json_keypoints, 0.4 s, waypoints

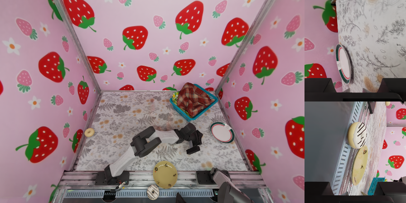R -95 -74 66, 76 43 -48, 42 24 87, 26. L 258 -282 51, -2 -86 -50, -1 50 -86, 25. Camera -127 72 890, 64 -1 -77, -1 -100 0
{"right": {"points": [-186.7, -125.1, 123.7, -104.6, -79.6, 45.4, -85.3, -68.5, 85.7]}, "left": {"points": [259.9, -178.2, 111.2, 257.6, -270.6, 31.4, 258.1, -293.4, 70.6]}}

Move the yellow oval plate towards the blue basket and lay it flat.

{"right": {"points": [-132.6, -97.4, 89.0, -50.7, -51.9, 10.7, -31.5, -40.5, 50.9]}, "left": {"points": [259.9, -178.2, 111.5, 257.6, -270.5, 31.4, 258.1, -293.5, 71.1]}}
